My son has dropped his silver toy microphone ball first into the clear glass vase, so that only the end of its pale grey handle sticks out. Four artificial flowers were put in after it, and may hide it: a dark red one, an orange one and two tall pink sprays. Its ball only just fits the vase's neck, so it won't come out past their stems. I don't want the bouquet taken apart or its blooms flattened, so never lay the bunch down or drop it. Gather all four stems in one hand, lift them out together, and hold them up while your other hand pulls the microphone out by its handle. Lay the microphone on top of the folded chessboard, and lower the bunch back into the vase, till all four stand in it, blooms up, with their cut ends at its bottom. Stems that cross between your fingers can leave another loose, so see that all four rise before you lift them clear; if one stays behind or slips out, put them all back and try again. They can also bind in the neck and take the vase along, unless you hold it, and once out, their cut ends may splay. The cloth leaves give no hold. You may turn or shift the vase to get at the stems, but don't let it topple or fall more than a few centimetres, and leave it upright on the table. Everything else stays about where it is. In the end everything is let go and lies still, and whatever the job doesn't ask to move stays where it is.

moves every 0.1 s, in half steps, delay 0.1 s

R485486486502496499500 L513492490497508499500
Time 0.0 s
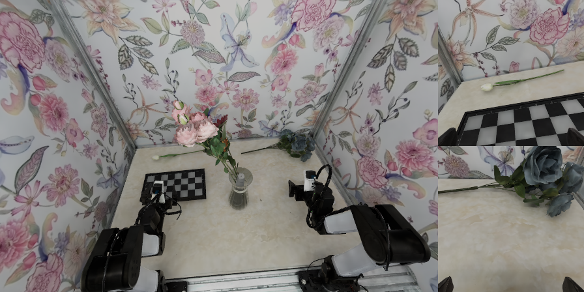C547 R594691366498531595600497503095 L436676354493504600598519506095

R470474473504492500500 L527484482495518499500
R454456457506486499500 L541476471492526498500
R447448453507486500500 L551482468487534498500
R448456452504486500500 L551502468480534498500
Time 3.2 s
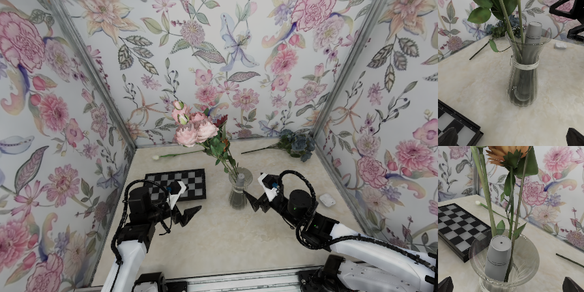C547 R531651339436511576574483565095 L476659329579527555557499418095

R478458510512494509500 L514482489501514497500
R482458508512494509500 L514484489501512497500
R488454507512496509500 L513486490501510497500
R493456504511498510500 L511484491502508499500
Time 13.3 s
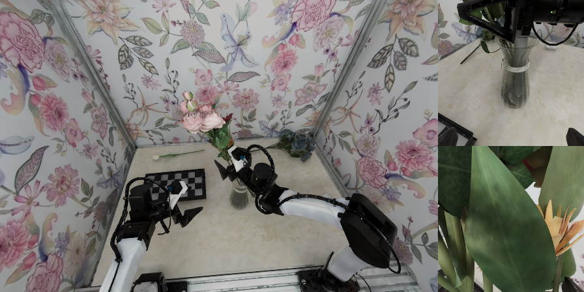C547 R505639365438491578578483560094 L478656328583526550552499415095

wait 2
R505498504501512497482
R510498513501522497482
R518500522501536495471
R521510525501544490481
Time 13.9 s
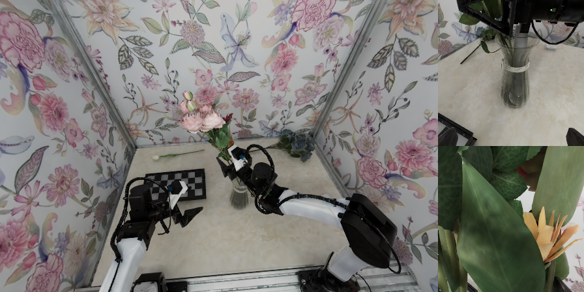C547 R506637366442489581581482556072 L478656328583526550552499415095

R525522527499550487473
R529536529497554483482
R530544527498556480478
R531546521498558480487
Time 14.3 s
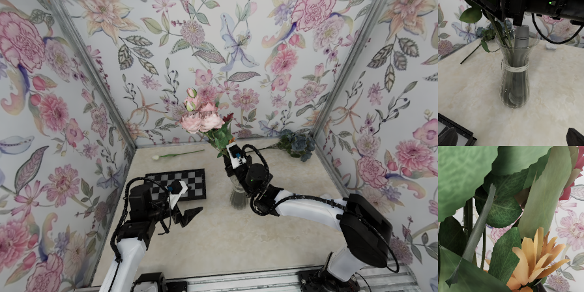C547 R508634368459487590590479538039 L478656328583526550552499415095

R532544518499560482489
R531542517498560480494
R530544512495562480494
R531546509492562479495
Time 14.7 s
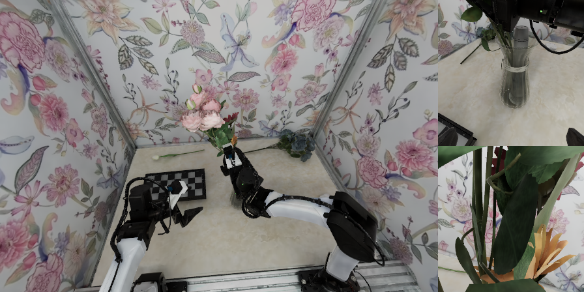C547 R510635369482486597595473514028 L478656328583526550552499415095

R529548506492560479495
R530550503491558480495
R526550501490550483505
R523552500489544481500
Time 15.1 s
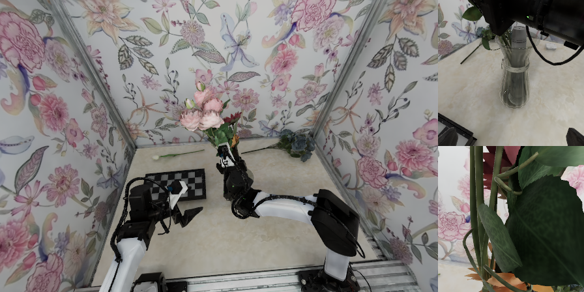C547 R513635370507486599595471489025 L478656328583526550552499415095

R516552500489532481490
R511552498488522484490
R506552499488514484479
R503554501487510482481
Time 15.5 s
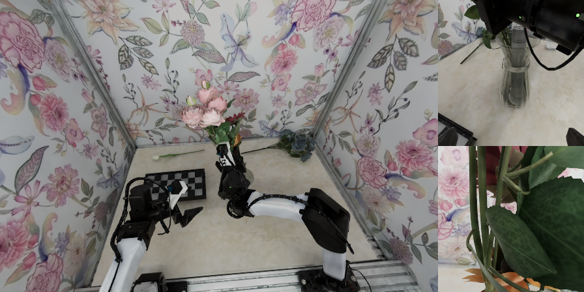C547 R515635369519485597593472477015 L478656328583526550552499415095

R499558503484508477492
R496558505485508479500
R496556505486506480500
R496554505486506480500
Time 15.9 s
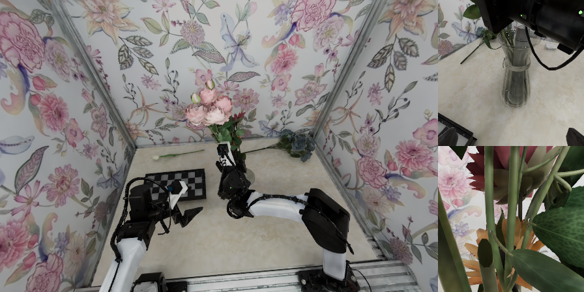C547 R515634369521485597593472476003 L478656328583526550552499415095

R498552504487506482498
R498552504488506484498
R498552504488506484498
R499550503488506484499
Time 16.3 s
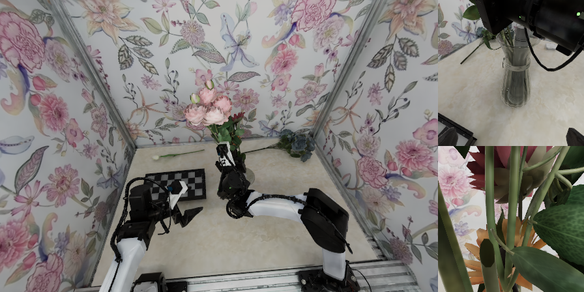C547 R515635369521485597593471475003 L478656328583526550552499415095

R499550503488504484499
R499550503488504484499
R499550503488504484499
R499550503488504484499
R499528503493502492527
R500508500500500500527
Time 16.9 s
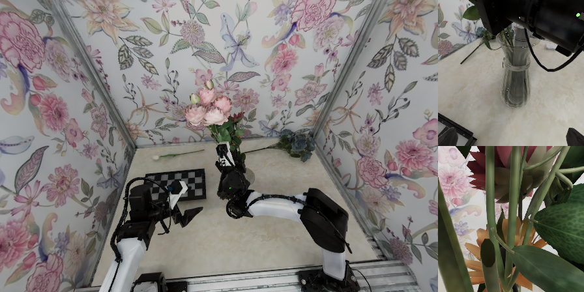C547 R515635369522485597592470475007 L478656328583526550552499415095

R498504497501498502540
R496488493507494508525
R496484486508494509537
R493484481508494509525
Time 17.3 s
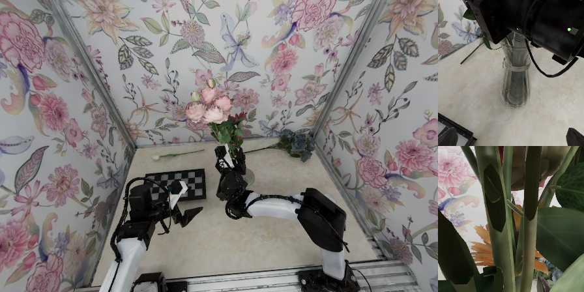C547 R516639369524488596590465474057 L478656328583526550552499415095

R491484461505486513513
R491482445503476517500
R490478424502466522500
R492456412500460532500
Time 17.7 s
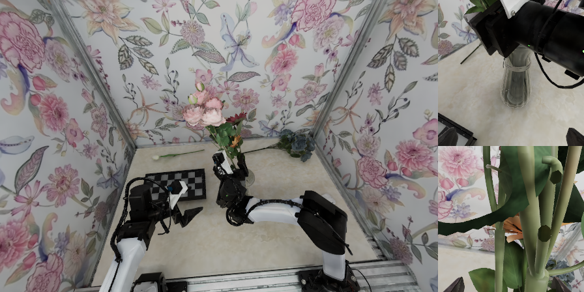C547 R514644364519491598589460479076 L478656328583526550552499415095

R491446429503464533500
R495456447500460535495
R499472463496456533495
R509482476493450535489
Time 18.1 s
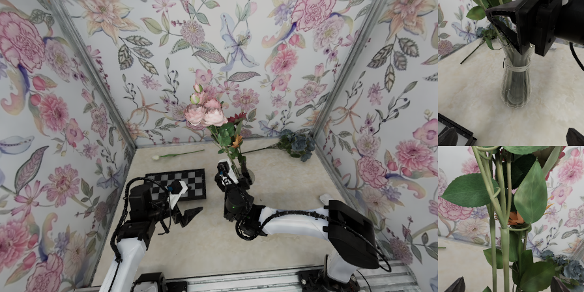C547 R514641353505494600594467494073 L478656328583526550552499415095

R514476485490448538492
R515474494489446541488
R516476495489446541492
R512480497488444539490
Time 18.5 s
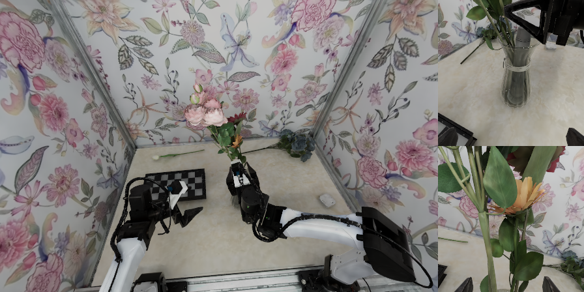C547 R519641351486500599596476514059 L478656328583526550552499415095

R508480498486442539493
R508478502484442540492
R508476505483442538495
R506476503483440538494
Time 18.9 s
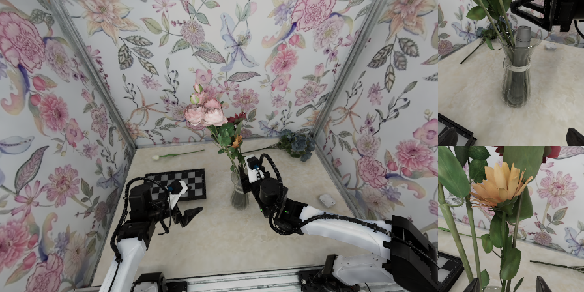C547 R525642354467506594593489534048 L478656328583526550552499415095

R503478498484442535500
R493474488488450530500
R489470481491454528495
R488466479493458527495
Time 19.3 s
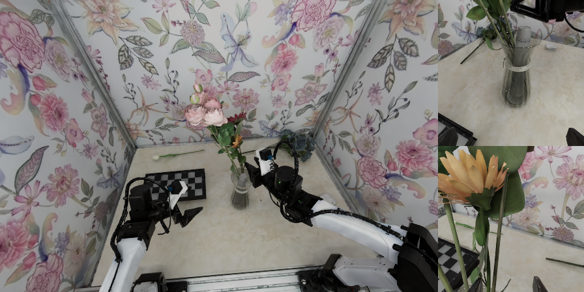C547 R530644359450512586586502550043 L478656328583526550552499415095

R497462483495462526500
R500458484496466525500
R495456480500472523500
R493452481503472524500
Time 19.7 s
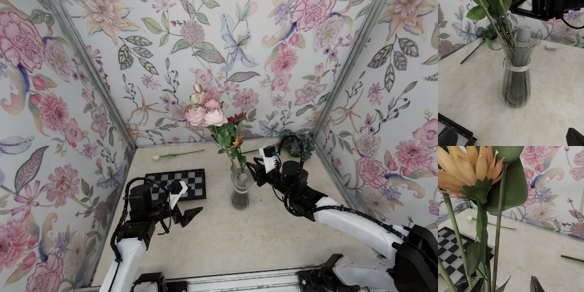C547 R531646360440515578580511559039 L478656328583527550552499415095

R497452483503472524500
R502452487503476521500
R496452486505480520500
R489452481507482517500
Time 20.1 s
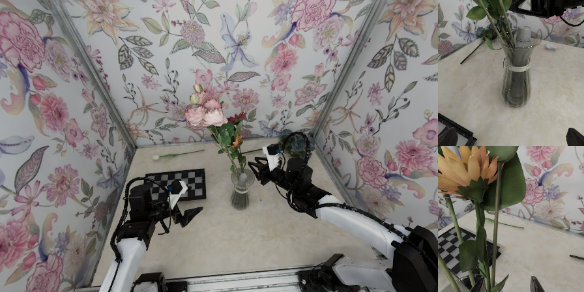C547 R533646360434515573575517564039 L478656328583527550552499415095

R490452483507486517500
R492452486509490516500
R496452489509492516500
R497454490510494513500
